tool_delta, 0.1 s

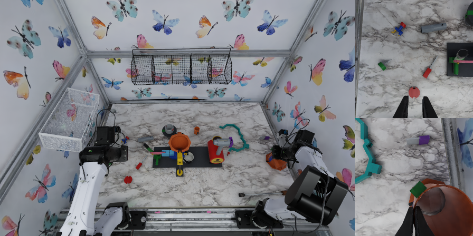R 508 788 402, 3 89 45, 99 4 -13, 5. L -260 689 353, -1 88 48, 100 0 3, 20. Camera 881, 0 77 63, 100 0 0

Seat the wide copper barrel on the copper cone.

R517484473504498495495 L500500500500500500499
